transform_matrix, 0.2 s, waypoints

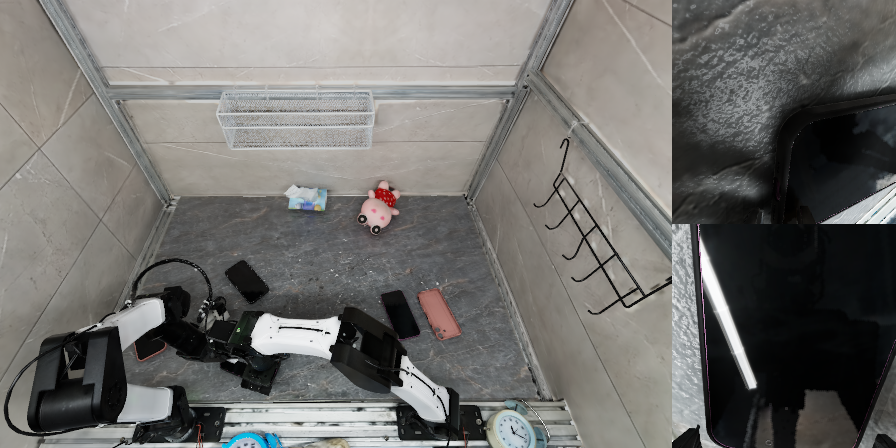R 115 107 27, -1 -1 -100, 96 -26 -1, 79. L 148 246 21, -15 -49 -86, -22 -83 51, 18. Camera -117 -57 888, 64 -1 -77, -1 -100 0
right matrix: 0.262 0.965 -0.011 0.115 0.965 -0.263 -0.014 0.107 -0.016 -0.007 -1.000 0.027; gripper: 0.079
left matrix: 0.964 -0.218 -0.150 0.148 -0.264 -0.829 -0.493 0.246 -0.017 0.515 -0.857 0.021; gripper: 0.018

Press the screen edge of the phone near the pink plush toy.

right matrix: 0.268 0.963 -0.007 0.115 0.963 -0.268 -0.020 0.107 -0.021 -0.002 -1.000 0.029; gripper: 0.080
left matrix: 0.963 -0.226 -0.149 0.150 -0.270 -0.829 -0.490 0.246 -0.012 0.511 -0.859 0.020; gripper: 0.019
